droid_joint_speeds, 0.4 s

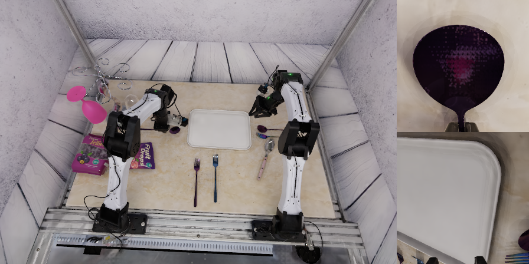R joints -1 146 142 -89 -29 -3, 481 -231 105, -1 48 -87, 0 -87 -49, 28. L joints -16 133 107 -64 0 73, 428 187 24, -1 1 -100, -100 -2 1, 4. Camera -114 -2 927, 51 2 -86, 5 -100 0

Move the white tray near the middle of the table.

[0.00, -0.01, -0.02, 0.01, 0.00, 0.00, 0.70, 0.00, -0.01, -0.01, 0.01, 0.00, 0.00, 1.00]
